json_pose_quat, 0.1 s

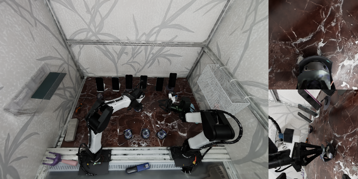R 324 -166 119, 50 84 -21, 7 -29 -96, 73. L 343 5 55, 30 -32 -90, -66 -75 4, 19. Camera -122 76 854, 63 -5 -78, -4 -100 3
{"right": {"position": [0.324, -0.166, 0.119], "rotation": [0.585, -0.769, 0.125, -0.227], "gripper": 0.073}, "left": {"position": [0.343, 0.005, 0.055], "rotation": [0.099, 0.913, -0.341, 0.200], "gripper": 0.019}}

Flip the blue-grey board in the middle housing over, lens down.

{"right": {"gripper": 0.072}, "left": {"position": [0.343, 0.004, 0.079], "rotation": [0.198, 0.915, -0.299, 0.186], "gripper": 0.007}}
